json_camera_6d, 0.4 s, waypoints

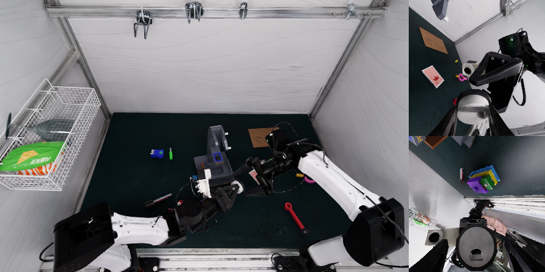R 127 163 728, -80 50 34, 53 85 0, 73. L 94 174 719, 77 -47 43, 36 -24 -90, 43. Camera 877, 1 -64 -77
{"right": {"position": [0.127, 0.163, 0.728], "rotation": [0.290, -0.183, 0.939, 0.531, 0.847, 0.001], "gripper": 0.073}, "left": {"position": [0.094, 0.174, 0.719], "rotation": [-0.533, -0.846, 0.018, 0.357, -0.244, -0.902], "gripper": 0.043}}

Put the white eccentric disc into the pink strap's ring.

{"right": {"position": [0.127, 0.163, 0.728], "rotation": [0.289, -0.188, 0.939, 0.528, 0.849, 0.008], "gripper": 0.037}, "left": {"position": [0.094, 0.173, 0.719], "rotation": [-0.531, -0.847, 0.021, 0.353, -0.243, -0.904], "gripper": 0.029}}
